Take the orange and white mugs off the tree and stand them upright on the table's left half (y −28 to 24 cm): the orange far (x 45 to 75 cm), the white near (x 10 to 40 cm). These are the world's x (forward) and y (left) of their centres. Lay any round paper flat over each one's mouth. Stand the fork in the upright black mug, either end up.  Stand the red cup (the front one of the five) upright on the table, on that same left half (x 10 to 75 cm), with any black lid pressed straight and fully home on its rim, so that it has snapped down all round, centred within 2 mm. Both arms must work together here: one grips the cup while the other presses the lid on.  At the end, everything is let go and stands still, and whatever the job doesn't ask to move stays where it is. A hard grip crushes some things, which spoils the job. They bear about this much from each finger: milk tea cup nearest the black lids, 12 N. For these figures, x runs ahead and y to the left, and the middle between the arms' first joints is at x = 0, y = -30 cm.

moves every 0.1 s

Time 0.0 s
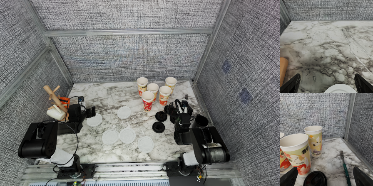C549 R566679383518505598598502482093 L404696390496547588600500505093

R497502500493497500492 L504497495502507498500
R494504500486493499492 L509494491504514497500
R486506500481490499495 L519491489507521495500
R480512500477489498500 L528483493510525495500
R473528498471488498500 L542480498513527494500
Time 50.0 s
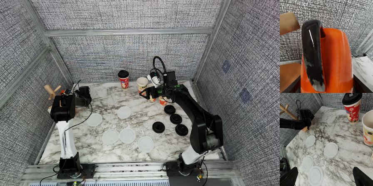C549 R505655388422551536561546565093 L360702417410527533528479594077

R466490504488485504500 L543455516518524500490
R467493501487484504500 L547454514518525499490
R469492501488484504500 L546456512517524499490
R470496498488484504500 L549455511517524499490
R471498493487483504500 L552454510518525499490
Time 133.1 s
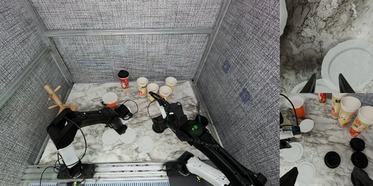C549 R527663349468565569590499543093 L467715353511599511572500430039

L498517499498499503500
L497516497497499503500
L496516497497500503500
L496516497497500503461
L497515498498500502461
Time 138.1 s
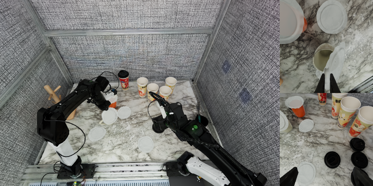C549 R527663349468565569590499543093 L443680374510599512574500433009

L489525519500503500492
L492522517500503500492
L493519515
L493519514
L493519511
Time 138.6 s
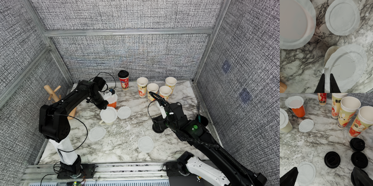C549 R527663349468565569590499543093 L438686380511599513573501432009

L496517508
L497515507
L497514507
L496514506
L496514506
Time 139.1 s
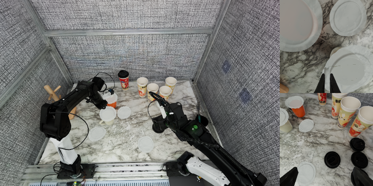C549 R527663349468565569590499543093 L436688382511599513572501431009

L497514506
L498512504
L500511503
L501509501
L501509501
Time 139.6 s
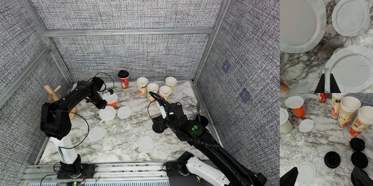C549 R527663349468565569590499543093 L435689384511599513572502431009

L501509501497500500492
L501509501497500500492
L501507501
L501503501
hold
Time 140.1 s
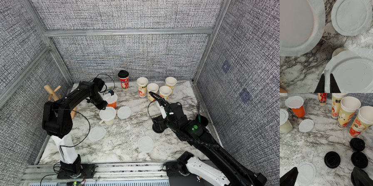C549 R527663349468565569590499543093 L435692383511599510572500431009

L500498501
L500498501
L500498501
L500498501
L500498501
L500498501
L500498501
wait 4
L497500496
L494500493
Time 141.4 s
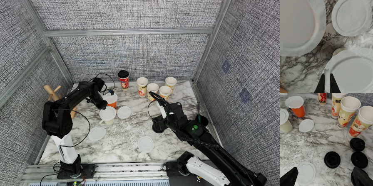C549 R527663349468565569590499543093 L435692384511599511572500431009

L494500493
L496500492
L499498493500501500518
L500497494501501500518
L500497494501501500514
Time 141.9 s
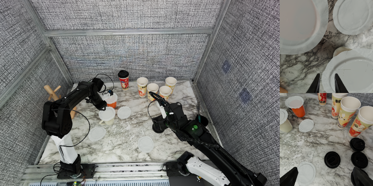C549 R527663349468565569590499543093 L434693383510599510572499431025

L500497494
L500497496
L500498498
hold
hold
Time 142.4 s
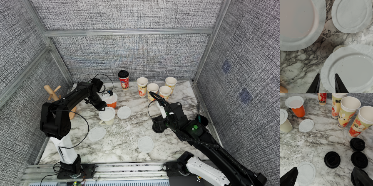C549 R527663349468565569590499543093 L434692382511599511572500431025

L500494499
L500486499
L498463498
L497441498
L495445494505493498500
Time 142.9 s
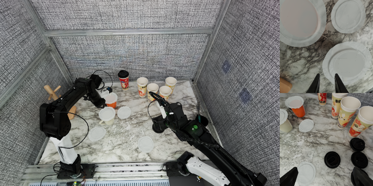C549 R527663349468565569590499543093 L434681383511598514572501431025

L492462484506486498500
L487486469505479497500
L485498465506475497500
L484507467509474498500
L485508471512474498500
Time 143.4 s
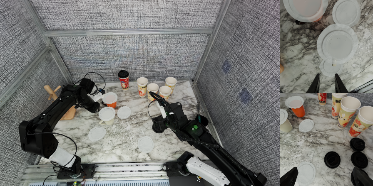C549 R527663349468565569590499543093 L429676367511597523585503448025

L489505486511479498500
L490509488511480498500
L491514488512479498500
L491517485510481499500
L491517485511480499500
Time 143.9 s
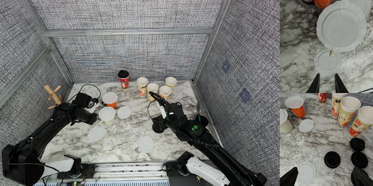C549 R527663349468565569590499543093 L426683355508593535594505467025

L491519489512479498500
L491521490511480499500
L492524491511479498500
L493525494513477498500
L493522496512479498500
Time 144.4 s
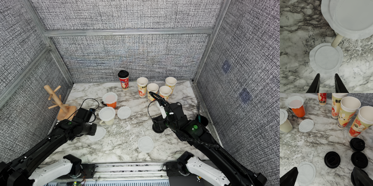C549 R527663349468565569590499543093 L424695345502590544599505485025

L493520500512479498500
L494515505513479498500
L495516505512480499500
L495512505511482499500
L495508508511482499500
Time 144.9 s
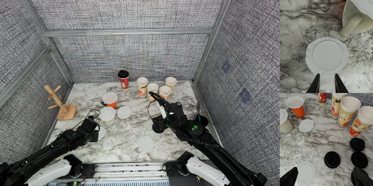C549 R527663349468565569590499543093 L424704342495586551600504502025

L495505510510483499500
L495504510510485499500
L494504509509486500500
L494505507508487500500
L495505506507488500500
